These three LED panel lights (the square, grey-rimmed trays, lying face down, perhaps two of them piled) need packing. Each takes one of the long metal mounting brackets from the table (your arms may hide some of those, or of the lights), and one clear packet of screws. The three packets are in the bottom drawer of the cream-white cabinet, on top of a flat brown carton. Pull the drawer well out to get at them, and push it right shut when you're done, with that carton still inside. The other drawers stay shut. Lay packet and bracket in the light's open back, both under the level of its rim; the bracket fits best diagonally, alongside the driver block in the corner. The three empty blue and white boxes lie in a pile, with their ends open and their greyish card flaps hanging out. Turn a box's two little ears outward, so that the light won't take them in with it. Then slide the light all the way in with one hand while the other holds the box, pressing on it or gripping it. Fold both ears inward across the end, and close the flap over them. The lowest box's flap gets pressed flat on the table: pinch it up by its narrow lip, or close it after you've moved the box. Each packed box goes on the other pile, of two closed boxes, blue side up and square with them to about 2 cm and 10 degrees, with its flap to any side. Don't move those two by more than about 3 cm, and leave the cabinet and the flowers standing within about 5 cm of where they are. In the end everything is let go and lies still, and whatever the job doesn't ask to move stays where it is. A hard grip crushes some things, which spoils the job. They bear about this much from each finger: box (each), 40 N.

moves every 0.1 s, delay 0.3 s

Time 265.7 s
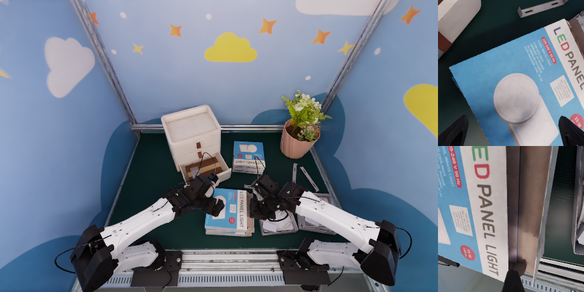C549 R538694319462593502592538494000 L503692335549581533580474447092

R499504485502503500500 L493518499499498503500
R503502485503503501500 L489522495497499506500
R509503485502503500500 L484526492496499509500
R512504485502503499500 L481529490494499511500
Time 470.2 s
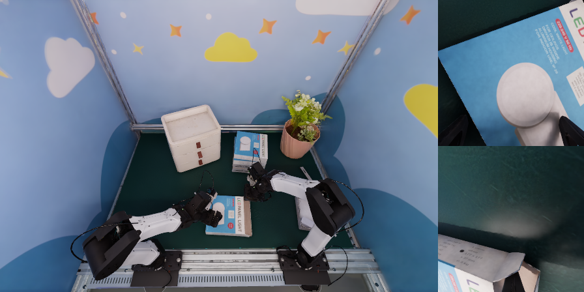C549 R540718352463593505593537494000 L501716334548581535582473450093

R501507495496498499500 L461540474488500522500
R500505495497498500500 L461540474488500522500
R500503496 L461540474488500521500
R500501497 L461540474488500521500
R501501498 L461540474488500522500
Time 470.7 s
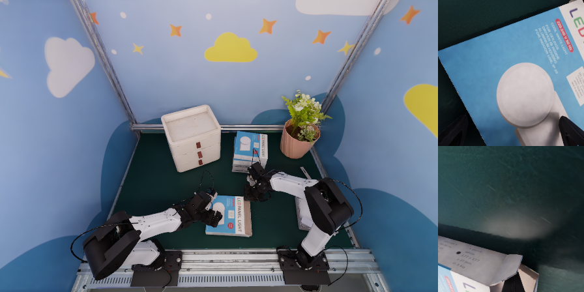C549 R540720351464593503593537495000 L501716334548581535582473450093

R501501499 L461540474488500522500
L461540474488500522500
L461540474488500521500
L461540474488500521500
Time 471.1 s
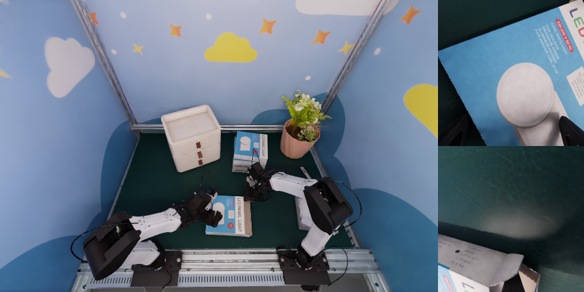C549 R540720351463593502593537495000 L501716334548581535582473450093

R505489493498500499500 L461540474488500522500
R510478487496500498500 L461540474488500522500
R512467489498500498500 L461540474488500521500
R512458494 L461540474488500522500
R519462495503497499514 L461540474488500522500
R528472491503494498506 L461540474488500522500
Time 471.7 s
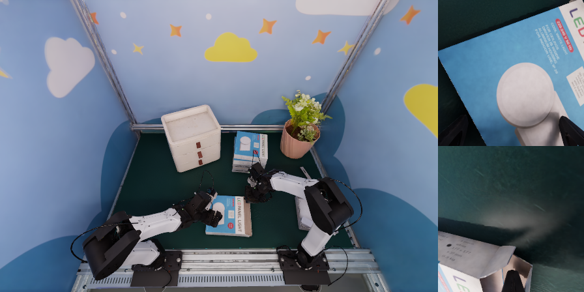C549 R542717348466594498594534493000 L501716334548581535582473450093

R538481486502493496500 L461540474488500522500
R542484483501492495500 L461540474488500522500
R544488481501491494506 L461540474488500522500
R546491480501491493506 L461540474488500522500
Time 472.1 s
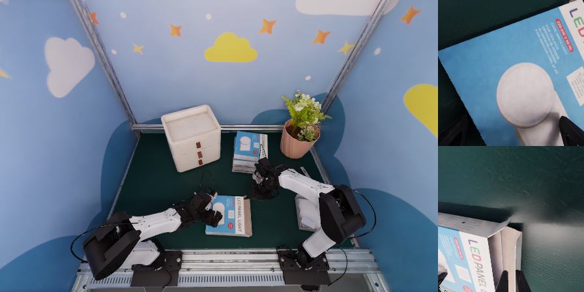C549 R549707348465594500594534497003 L501716334548581535582473450093

R547494483501491492507 L461540474488500521500
R548495487501491492500 L461540474488500522500
R548496491501490492505 L461540474488500522500
R547497493501490492500 L461540474488500522500
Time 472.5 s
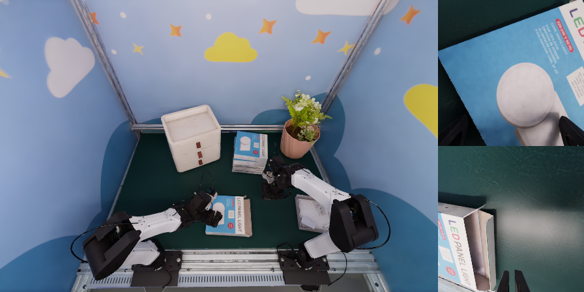C549 R562703346469595500595531502009 L501716334548581535582473450093

R546497496502490492505 L461540474488500522500
R546496499502490492500 L461540474488500522500
R546495502502490492505 L461540474488500521500
R546495503502490492500 L461540474488500522500
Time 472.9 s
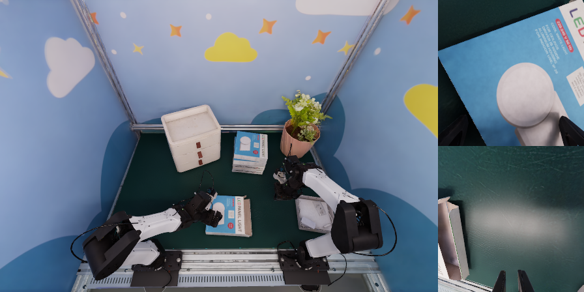C549 R577703345474597499596526506015 L501716334548581535582473450093

R545498503501491492505 L461540474488500522500
R545499502500491492500 L461540474488500522500
R545500503499491492505 L461540474488500522500
R545500505500491492500 L461540474488500522500
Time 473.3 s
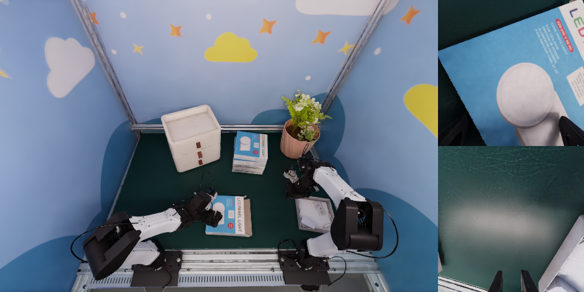C549 R592702348480598501597520511020 L501716334548581535582473450093

R545501507499492492505 L461540474488500522500
R544502508499492493500 L461540474488500522500
R543504510499492493505 L461540474488500522500
R542505511499493493500 L461540474488500521500
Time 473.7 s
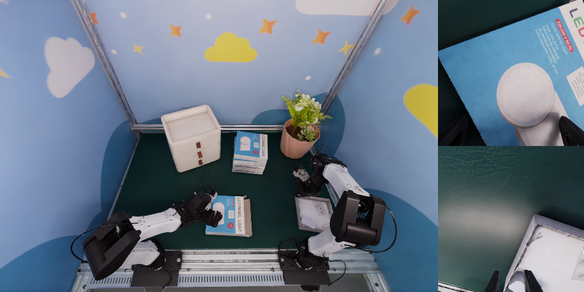C549 R606703350486599500598514516026 L501716334548581535582473450093

R541507514500494493505 L461540474488500522500
R541508519501494492500 L461540474488500522500
R528506514501495494500 L461540474488500522500
R525506514501496494500 L461540474488500522500
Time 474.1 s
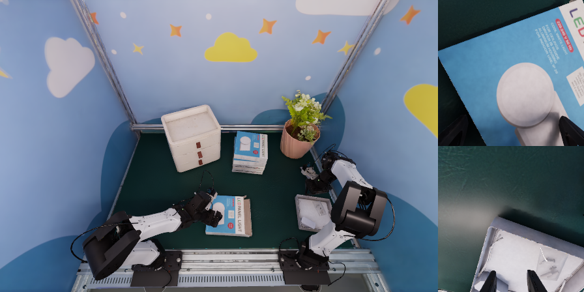C549 R620705354490599498597510520032 L501716334548581535582473450093

R523505514501496495500 L461540474488500522500
R525505515501497495500 L461540474488500522500
R520504511501498495500 L461540474488500522500
R516503508500498495505 L461540474488500522500
